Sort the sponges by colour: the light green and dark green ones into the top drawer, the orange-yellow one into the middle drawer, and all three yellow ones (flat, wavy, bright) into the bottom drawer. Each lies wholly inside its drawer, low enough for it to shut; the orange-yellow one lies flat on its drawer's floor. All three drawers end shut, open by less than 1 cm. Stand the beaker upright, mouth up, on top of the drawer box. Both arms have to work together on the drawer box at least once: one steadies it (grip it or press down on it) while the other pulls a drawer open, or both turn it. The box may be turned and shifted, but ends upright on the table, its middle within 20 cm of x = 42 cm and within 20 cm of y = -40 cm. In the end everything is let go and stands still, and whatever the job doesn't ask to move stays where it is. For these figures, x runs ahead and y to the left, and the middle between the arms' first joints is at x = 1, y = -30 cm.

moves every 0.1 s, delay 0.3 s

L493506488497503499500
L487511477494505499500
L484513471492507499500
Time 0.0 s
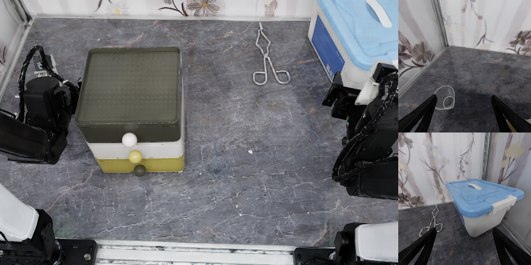C559 R585650375521508598598507479095 L413670389478535591597501523095

L485506477492509499500
L489502484493511499500
L492502488493511499500
L495505489492511499500
L499505490493510499500
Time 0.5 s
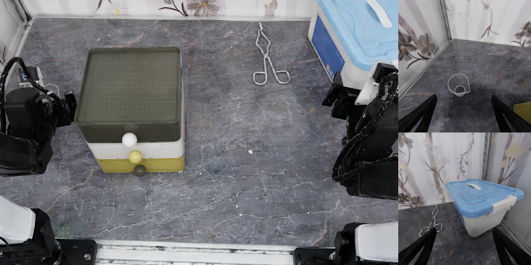C559 R585650375521508598598507479095 L406674381481542589598501521095

L499503493494509499500
L500498496497508500500
L500499501495509500495
L500498505494510499495
L500499508492512499500
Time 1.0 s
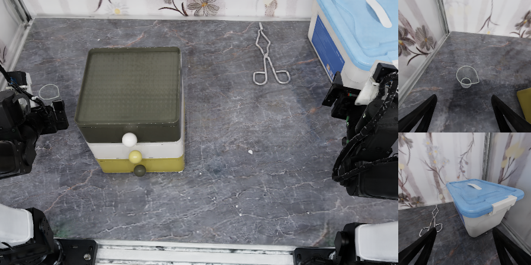C559 R585650375521508598598507479095 L402676377488550586599500514095

L501500507493510499500
L503503503494508499500
L505504500496506499500
L503502500497504500500
L501498502
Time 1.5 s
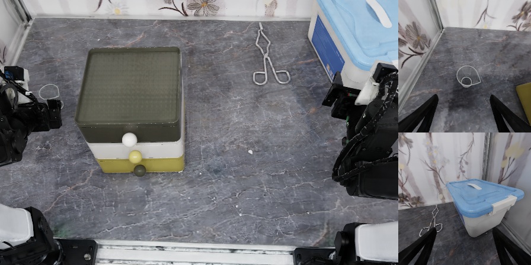C559 R585650375521508598598507479095 L400676377496556582600500505091

L500497503
L499496504
L499497503
hold
hold
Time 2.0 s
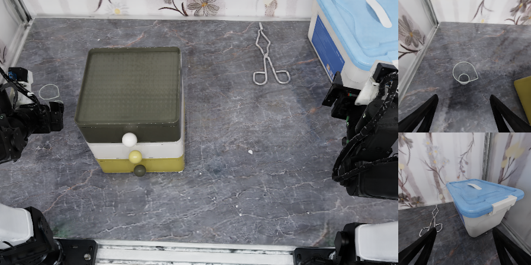C559 R585650375521508598598507479095 L402678377499560580600499501091

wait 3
L497495512506500500500
L495491523511500500500
L496503525515500500500
L497512522518499501500
L499517519515499501500
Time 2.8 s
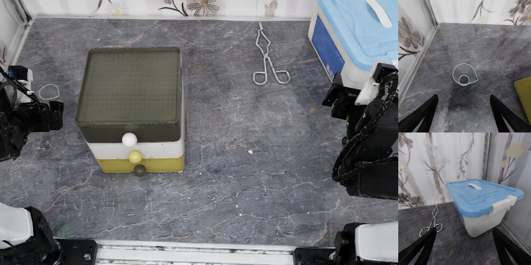C559 R585650375521508598598507479095 L401678377500559581600500500091

L501516516512499501500
L501501523512499502500
L500496527511499502500
L500492524509499502494
L500492517507498501494
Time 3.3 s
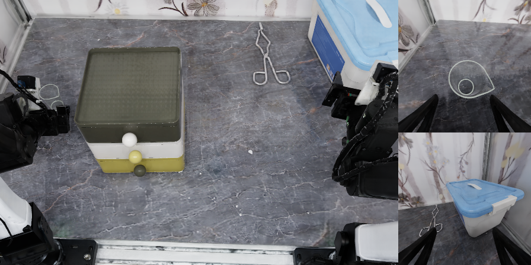C559 R585650375521508598598507479095 L400690384501553585600498501091

L500494507504498501488
L502496503503498500488
L501497501502498500488
L502498501502498500488
L502499501501499500488
